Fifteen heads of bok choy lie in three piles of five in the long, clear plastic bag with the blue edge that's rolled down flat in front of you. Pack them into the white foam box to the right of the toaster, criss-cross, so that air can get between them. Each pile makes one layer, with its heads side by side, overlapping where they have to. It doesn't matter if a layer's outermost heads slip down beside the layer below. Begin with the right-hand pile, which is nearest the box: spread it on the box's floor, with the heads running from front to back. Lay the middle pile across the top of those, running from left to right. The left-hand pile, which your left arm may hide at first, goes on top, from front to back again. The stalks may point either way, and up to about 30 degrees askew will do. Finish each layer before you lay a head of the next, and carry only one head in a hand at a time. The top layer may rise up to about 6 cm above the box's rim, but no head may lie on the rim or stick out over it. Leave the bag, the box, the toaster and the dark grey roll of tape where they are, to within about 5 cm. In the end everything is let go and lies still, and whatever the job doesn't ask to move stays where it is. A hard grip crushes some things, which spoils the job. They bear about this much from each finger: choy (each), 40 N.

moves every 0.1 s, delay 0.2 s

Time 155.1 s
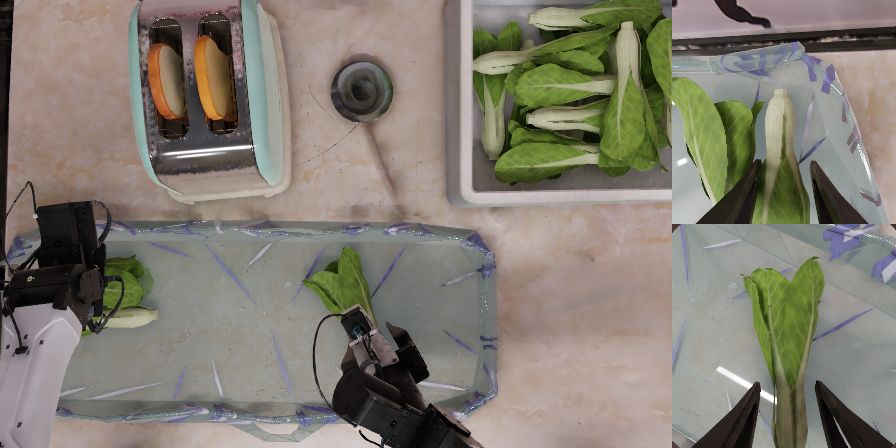C586 R510739219476584549589499545058 L396732242460592502500498600053

R496507502500498502495 L497517498498501500495
R498509500499498501495 L497517496498500500495
R499508500499498500491 L498516496498500500491
R500507499498498499491 L498515496498500499491
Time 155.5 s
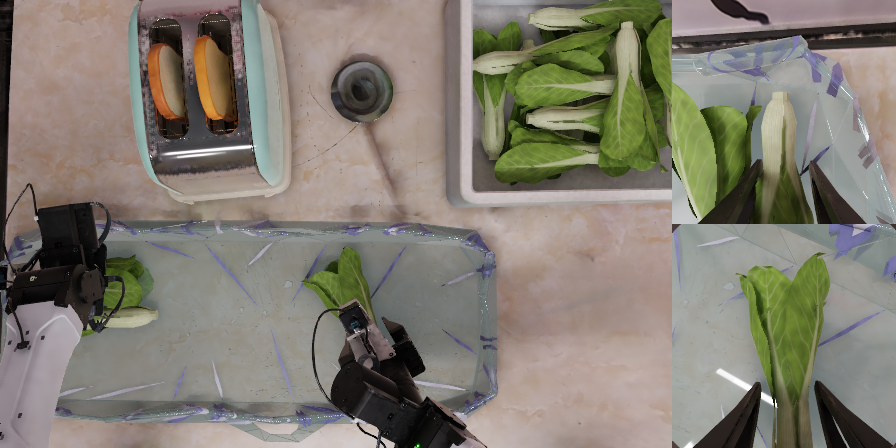C586 R508741220475583549589500545054 L395734241460592501500499600049

R503509497497498498491 L498513497498500499491
R506510495496498497491 L498512497498500499491
R509504493495498495491 L499504494496500499491
R512498490494498493491 L499496490494500499491
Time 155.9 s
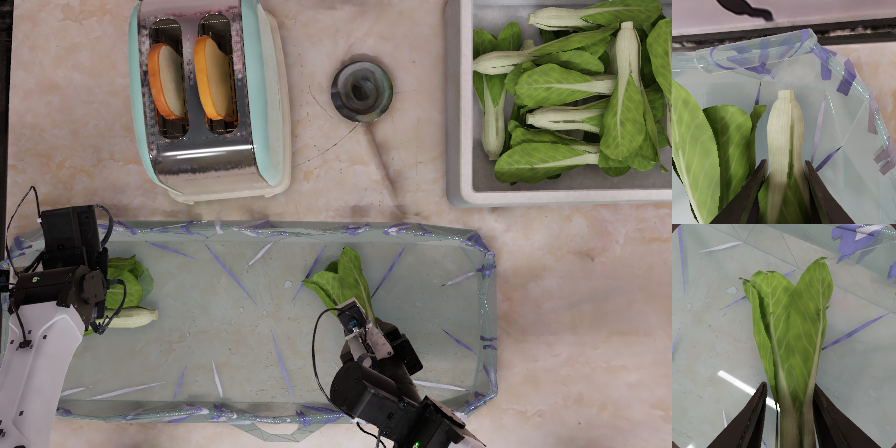C586 R508741220474583550589501545041 L395735240460592500500500600039

R513481489493498493491 L499479491495500499491
R513464489494498493491 L499462491495500499491
R504448496497498499491 L497451501500500500495
R492436505502498505491 L496446509505500500495
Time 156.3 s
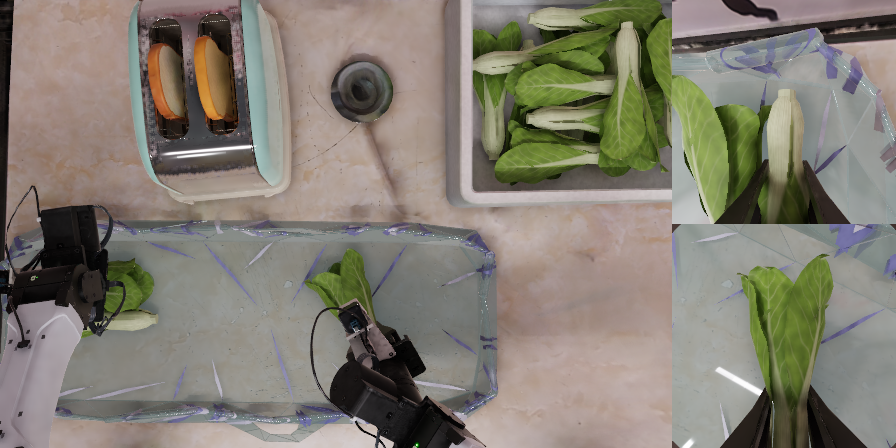C586 R511739218479586546589497545032 L395732239461592496500505600035

R492452505502498505491 L496463505504500500495
R496472502501498502495 L497481499501500500506
R501488498499498500495 L497495495
R501492498499498500495 L497497497
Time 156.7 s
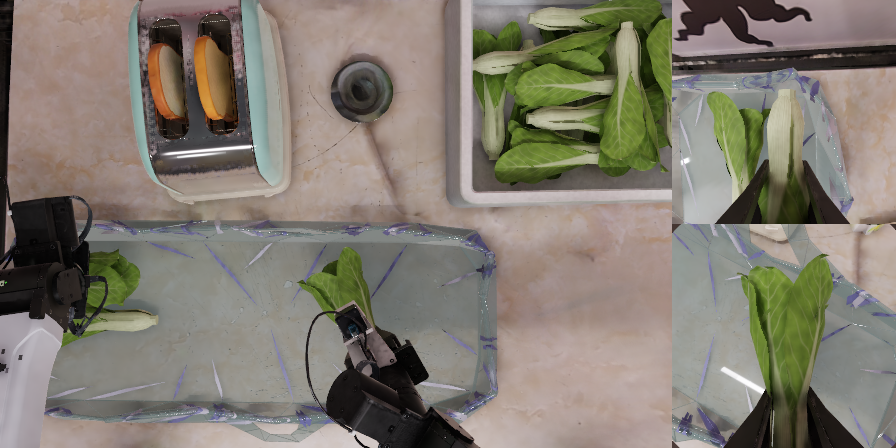C586 R508725220475584548589500545030 L395719242461592501500499600035

R499490500500498501506 L497497499
R498489501 L497497500
R497489502501498502500 L497497501
R496489502501499503500 L499497501
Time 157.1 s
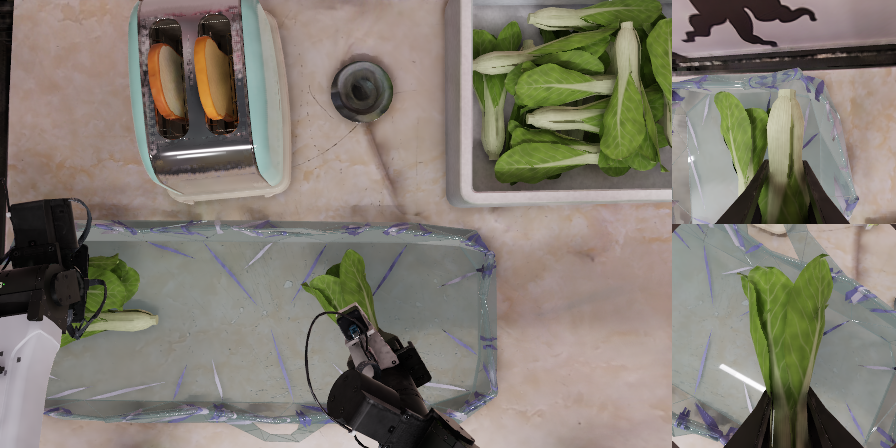C586 R510726219477586547589498546030 L395719241461592499500501600035

R496491502501499503500 L500497502
R498495501 L500497502
L500497502
L500498502
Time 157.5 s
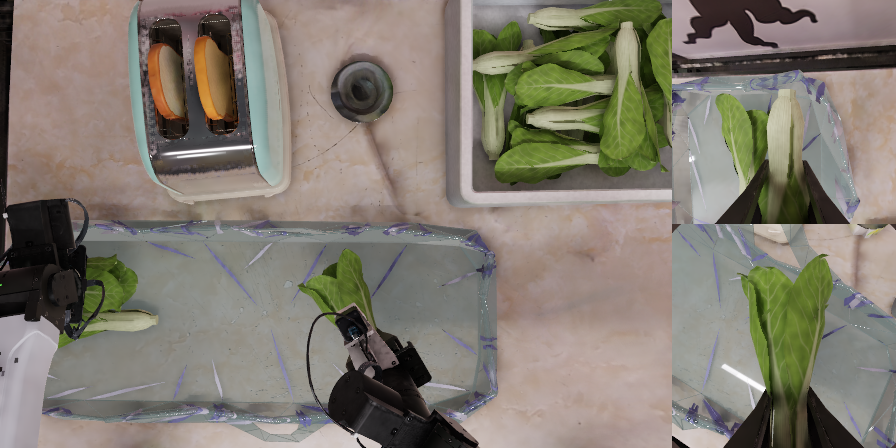C586 R509723219474585547588500547030 L394719241461592499500501600035

hold
hold
hold
hold
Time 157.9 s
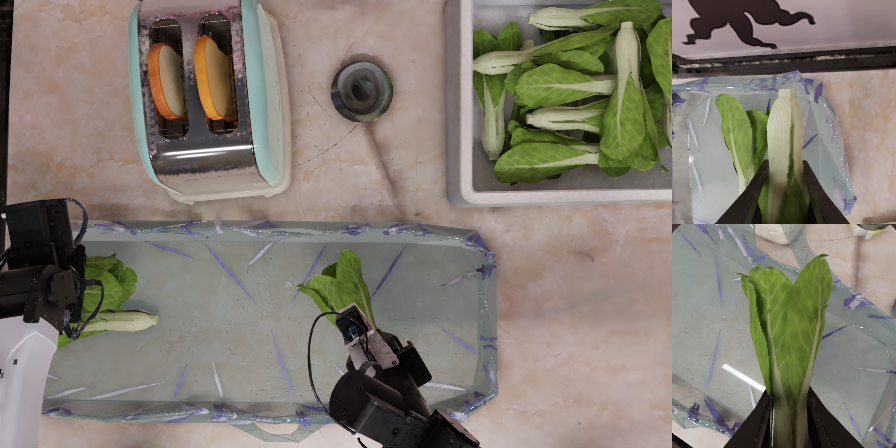C586 R509723219474585547588501547030 L394718241461592500500500600035

R511491504499500497500 L515496496499504500500
R523481508497500495500 L531492492498508500500
R534463519497501496500 L551487488498513500500
R538450525497502497500 L566486486498517500500
R541445531498503498500 L574491483498519500500
R542447534498503498500 L576496481497519500500
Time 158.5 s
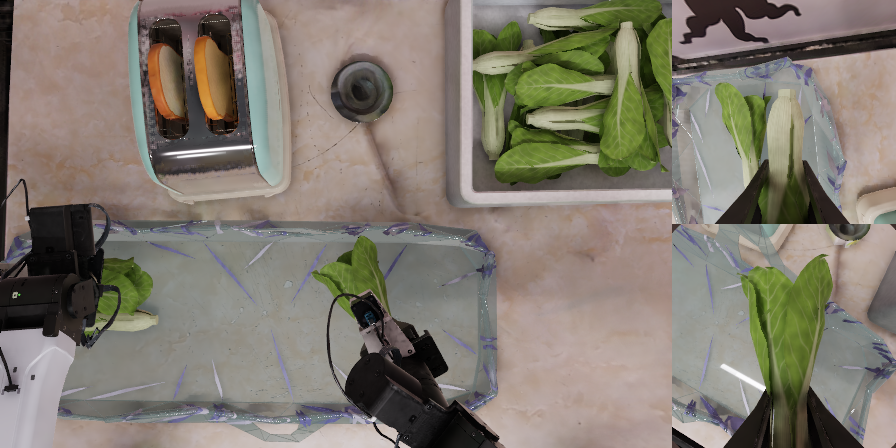C586 R516712227477585547590500543030 L407713242461592508515498599035

R546461538498504498500 L577504482497520501500
R548472543499504498500 L577509483498520501500
R552490549498506498500 L577514485498520501500
R553504554497507498500 L577518486498521501500
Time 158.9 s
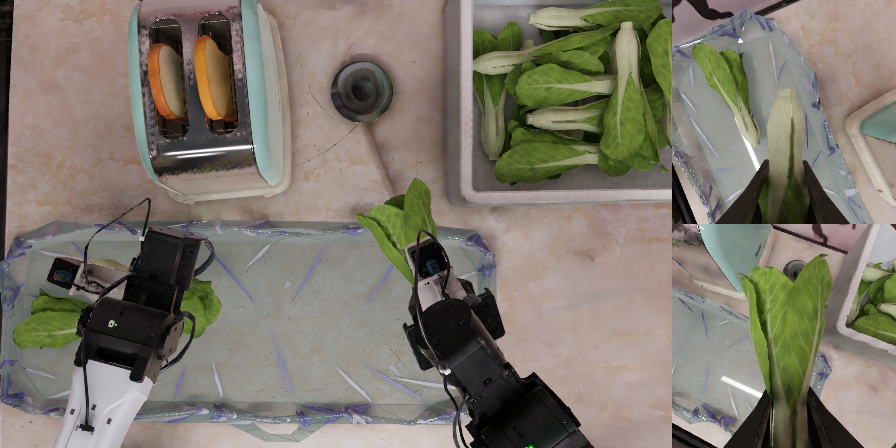C586 R531692244479581554594501534030 L434710240465592518541497591035

R555514556496508498500 L579522488498521502500
R556515557496508499500 L580523489498522502500
R555512557497509500500 L581524491500521501500
R555510558497509500500 L579525493500521500500
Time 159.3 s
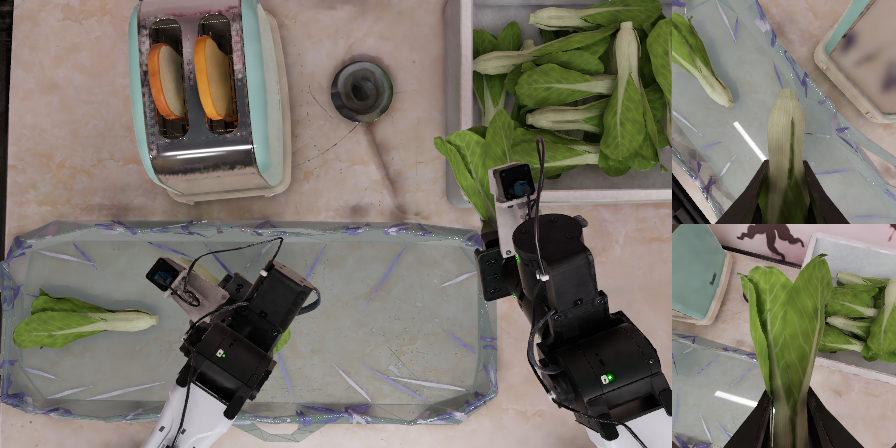C586 R551691263488582556598500520030 L461713238471592526565499576035

R555511558497509500500 L572531494500518500500
R555513558496510501500 L567536495500515500500
R551519554497509501500 L551542495500511501500
R545525551497508501500 L540545495500509501500
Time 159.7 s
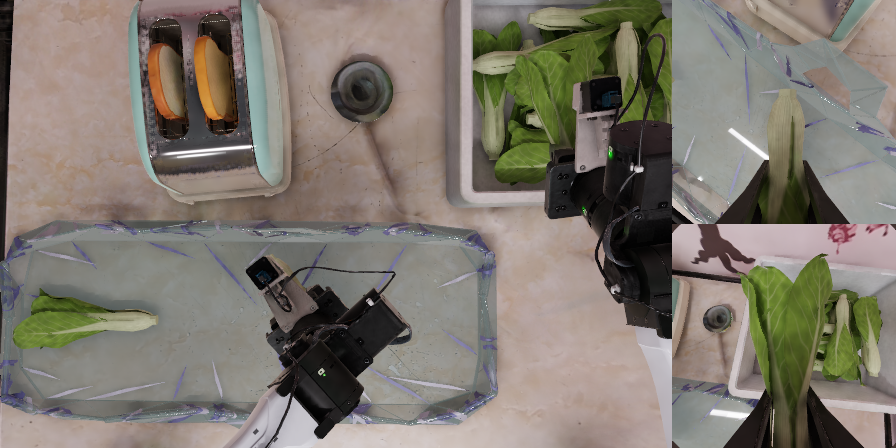C586 R570690285497581559600500506030 L485719237478592533579497561035

R532538540497505501500 L524542496499505502500
R521548534497504501500 L515538497499504502500
R508559519496501501500 L507530497499502502500
R501561515497500501500 L502524496499502503500
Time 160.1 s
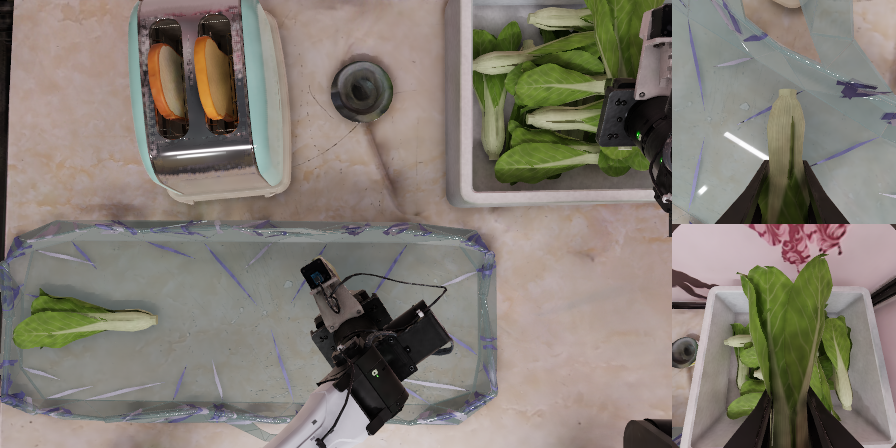C586 R584695300503581559600500496030 L495729236481592534584497555035

R498557508497499501500 L498520494498501504527
R498549506497499501500 L495518493497501505527
R498536505 L493517492497501506515
R497529504498499501500 L492517491496501507500
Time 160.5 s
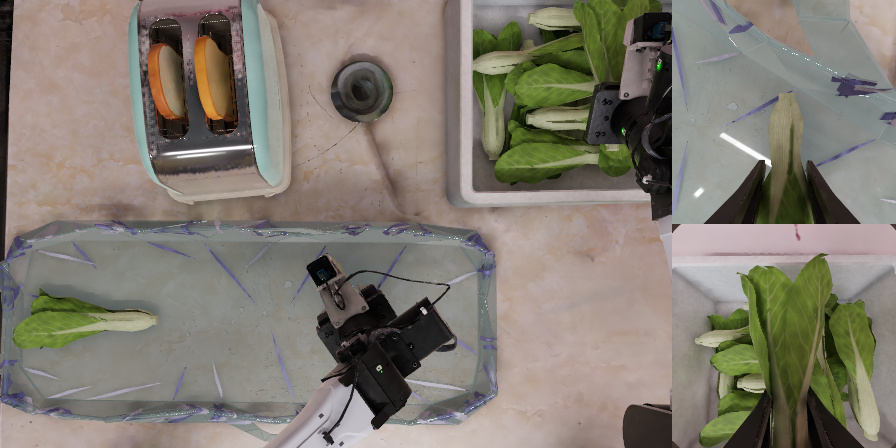C586 R585709300503584555600500496030 L497730237482592535584495554061

R497523503498499501522 L489504489495501508500
R498518503498499501522 L487492488495500509500
R497518500496499502514 L485476489496498507500
R497520496494499502500 L483464491497495505500
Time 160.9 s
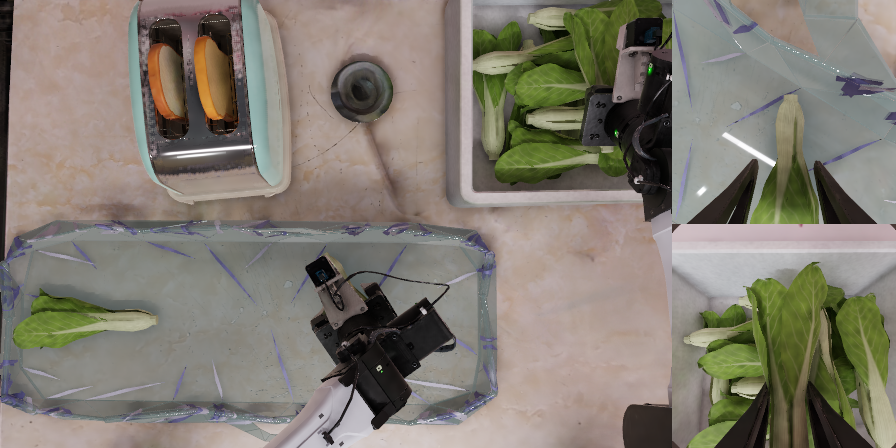C586 R585711301503583555600500496051 L495729236479592533584499555061

R497509493493500502500 L468461491499487503500
R497498490491500502500 L456462493500479501500
R497480489493500501500 L432475493500470501500
R497472487494500501500 L417487493499464502500
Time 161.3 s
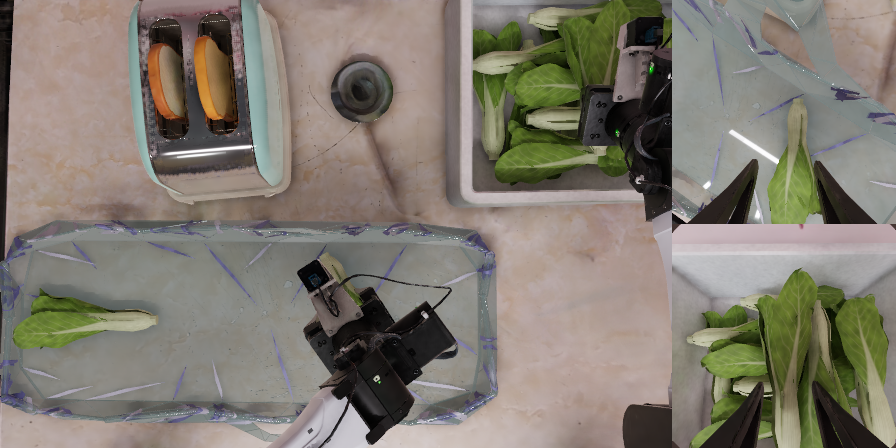C586 R585708300502583555600500496051 L491716235478592532580498560061

R490476478495498501500 L406497489497461504500
R482480471496497501500 L406500488497461504500
R467490456496494501500 L407500487497461503495
R453489447499492501500 L409499486497462503500
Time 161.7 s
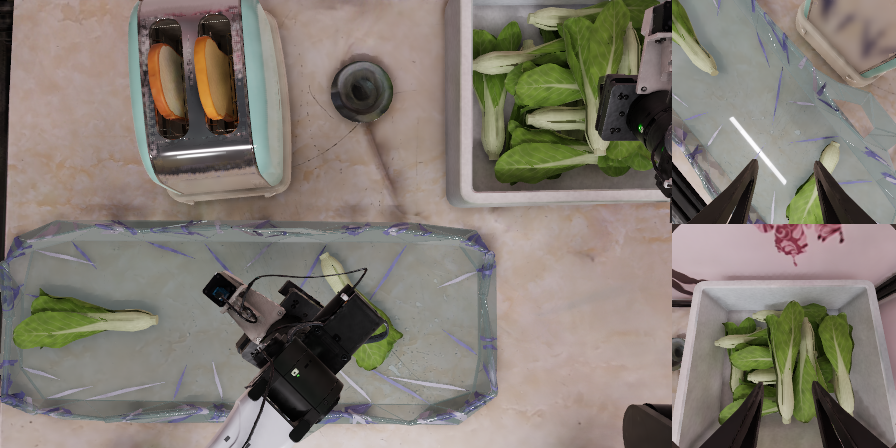C586 R585695298502582557600500496051 L463710233468592522552497586061

R439496440500490501505 L413499487496464502500
R434500442502489501505 L417500486496466502500
R435508443502490501505 L430502486495471502500
R437513443501491501500 L441503486495475502500
